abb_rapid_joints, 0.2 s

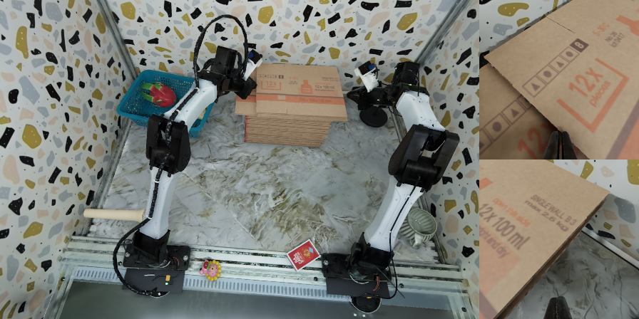R joints -12 127 110 -35 -42 -38, 562 -327 175, 61 54 -58, 65 -76 -1, 0. L joints -20 135 126 -31 24 16, 570 29 194, 53 -62 -58, -74 -67 3, 0. Camera -146 49 859, 52 2 -86, 5 -100 1
T_ROB_R: MoveAbsJ [-12.4,126.6,110.1,-35.4,-41.9,-38.4], vmax, fine, tool0;
T_ROB_R: g_MoveTo 0.0;
T_ROB_L: MoveAbsJ [-20.5,134.8,125.7,-30.8,23.7,15.9], vmax, fine, tool0;
T_ROB_L: g_MoveTo 0.0;

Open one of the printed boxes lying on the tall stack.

T_ROB_R: MoveAbsJ [-12.3,126.7,109.7,-34.9,-41.7,-38.2], vmax, fine, tool0;
T_ROB_L: MoveAbsJ [-21.5,134.6,125.6,-30.9,25.5,16.0], vmax, fine, tool0;
